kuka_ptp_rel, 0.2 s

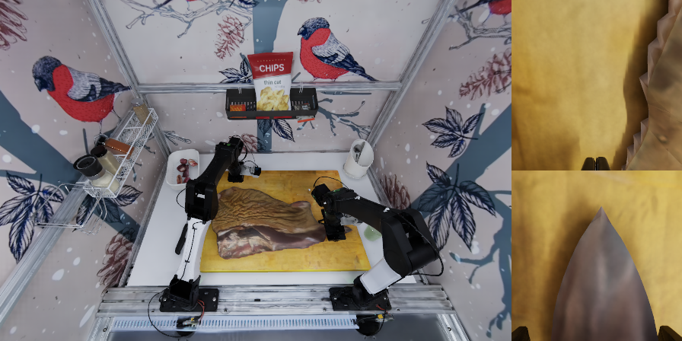R joints 21 93 56 -58 16 112, 245 -258 49, 1 -27 -96, -100 0 -1, 84. L joints -15 143 136 -73 8 78, 494 142 68, 12 -16 -98, -99 6 -13, 0. Camera -126 62 876, 65 0 -76, -1 -100 -1

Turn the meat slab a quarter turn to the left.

R: PTP_REL {A1 -0.04, A2 0.08, A3 0.23, A4 -0.60, A5 -0.31, A6 0.21}
R: GRIP(44.5)
L: PTP_REL {A1 -0.05, A2 -0.26, A3 -4.04, A4 2.16, A5 -0.08, A6 0.03}
